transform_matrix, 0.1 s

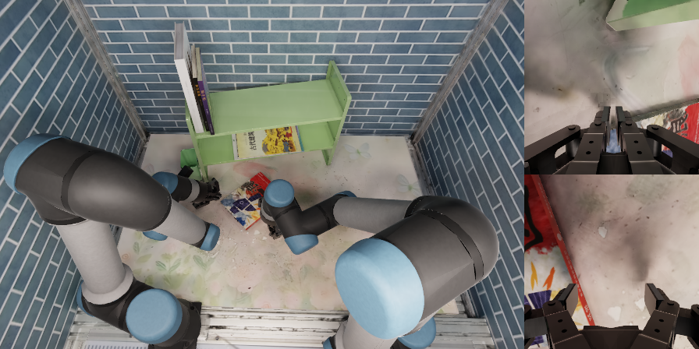R 321 35 38, 13 11 -98, -89 -43 -17, 65. L 432 226 33, 35 -39 -85, 58 -62 52, 7. Camera -113 29 1000, 55 3 -83, 2 -100 -2
right matrix: 0.442 -0.887 0.135 0.321 -0.896 -0.430 0.110 0.035 -0.039 -0.169 -0.985 0.038; gripper: 0.065
left matrix: 0.730 0.584 0.355 0.432 0.683 -0.620 -0.385 0.226 -0.005 0.524 -0.852 0.033; gripper: 0.007

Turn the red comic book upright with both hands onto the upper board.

right matrix: 0.077 -0.988 0.133 0.321 -0.992 -0.063 0.110 0.034 -0.101 -0.141 -0.985 0.037; gripper: 0.085
left matrix: 0.730 0.580 0.361 0.436 0.683 -0.618 -0.388 0.218 -0.002 0.530 -0.848 0.024; gripper: 0.000
